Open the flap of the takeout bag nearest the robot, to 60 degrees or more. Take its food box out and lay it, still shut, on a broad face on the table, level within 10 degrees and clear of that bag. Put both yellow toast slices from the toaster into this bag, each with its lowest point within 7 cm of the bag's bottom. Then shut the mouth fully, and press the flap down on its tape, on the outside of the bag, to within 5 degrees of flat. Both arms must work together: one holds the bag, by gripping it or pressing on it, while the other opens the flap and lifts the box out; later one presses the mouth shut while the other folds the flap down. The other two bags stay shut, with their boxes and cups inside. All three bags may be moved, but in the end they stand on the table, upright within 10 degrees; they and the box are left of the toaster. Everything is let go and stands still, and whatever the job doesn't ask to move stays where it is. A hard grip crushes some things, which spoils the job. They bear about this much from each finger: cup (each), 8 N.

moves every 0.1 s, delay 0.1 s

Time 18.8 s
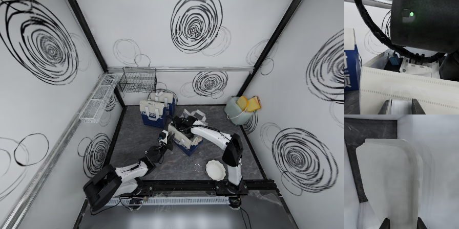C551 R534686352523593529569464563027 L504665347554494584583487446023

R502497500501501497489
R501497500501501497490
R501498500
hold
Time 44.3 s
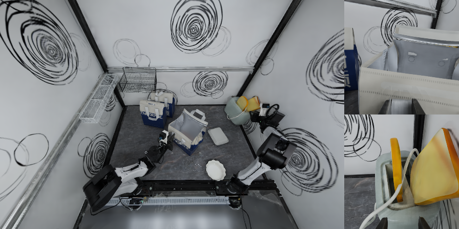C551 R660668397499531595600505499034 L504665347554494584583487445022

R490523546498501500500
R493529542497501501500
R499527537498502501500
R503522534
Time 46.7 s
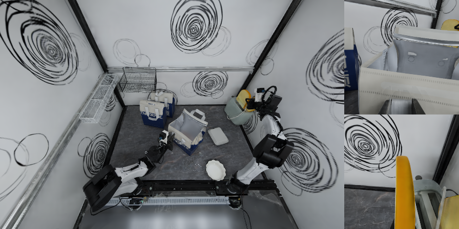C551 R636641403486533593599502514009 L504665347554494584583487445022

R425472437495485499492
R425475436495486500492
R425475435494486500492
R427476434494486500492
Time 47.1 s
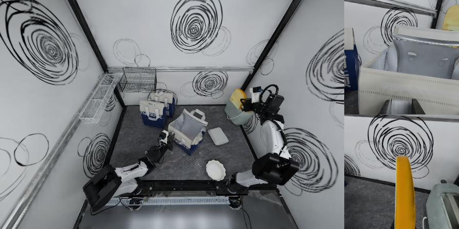C551 R616629388476533591597500526009 L504665347554494584583487445022

R429477434493487500492
R431480437493488499492
R433480439494489498492
R432488443492489497492
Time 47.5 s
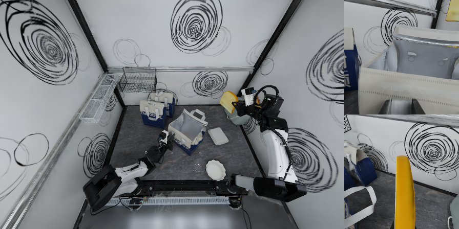C551 R591619371462536585591500541009 L504665347554494584583487445022

R433497447490490496492
R434506452488491495492
R437512456487493494492
R440512458488495493492
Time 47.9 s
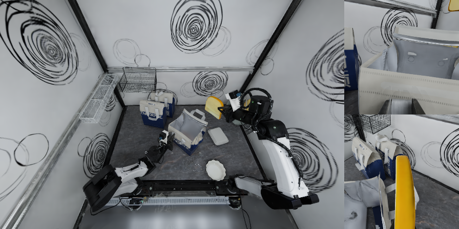C551 R560615353446543572580499560009 L504665347554494584583487445022

R442511463489496493492
R449518474488499491492
R457525484487500489492
R473542503483504484492
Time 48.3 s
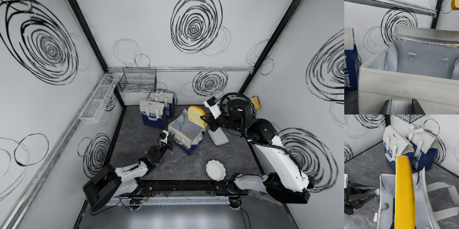C551 R538617342441553561572500570009 L504665347554494584583487445022

R485554516480505481492
R493563522478505478492
R496566520477504477492
R505568511477502478492
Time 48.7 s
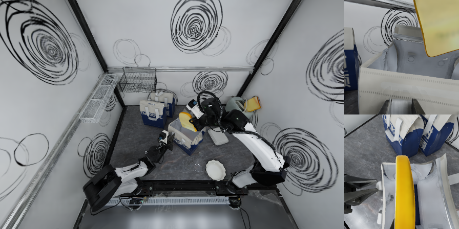C551 R527636349456576547573500569009 L504665347554494584583487446022

R514568503477501479492
R518546495484501485492
R515525492490500491492
R511511490494499495492
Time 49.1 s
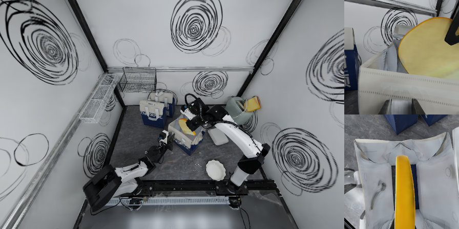C551 R528652352470589535575500566009 L504665347554494584583487446022

R510506492496499496492
R509506493496499497492
R508505493497499497492
R507505494497499498492
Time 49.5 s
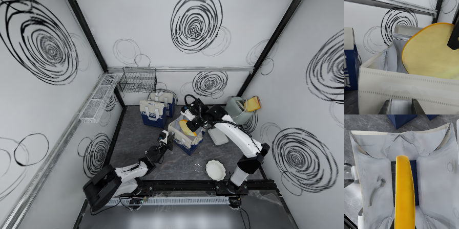C551 R529652351471590533575500567009 L504665347554494584583487446022

R505503496
R504501497
R502499497
R502499497
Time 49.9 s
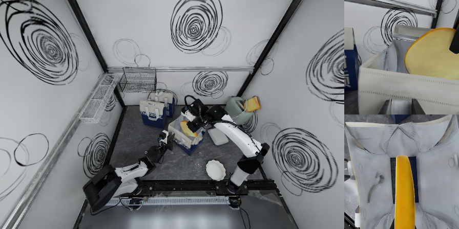C551 R530654351472591531574500567009 L504665347554494584583487446022

R501498497
R501497498
R501497498
R501497498
R501497498
R501497498
R501498498
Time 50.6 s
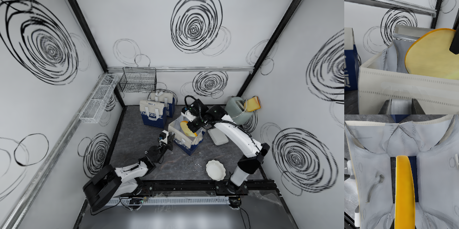C551 R530654350472591531574500567009 L504665347554494584583488445022

R501499499
hold
hold
hold
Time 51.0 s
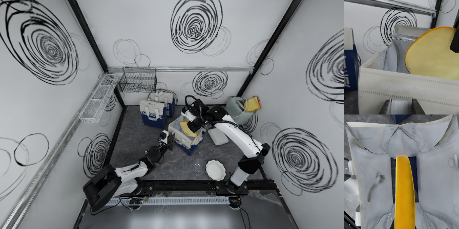C551 R530653350472591531574500567009 L504665347555494584583488445022

hold
R502522500495500492492
R504543501490500485492
R507562502487501479492
R509579504484501474492
R512584505484502473492
R513577506488502476492
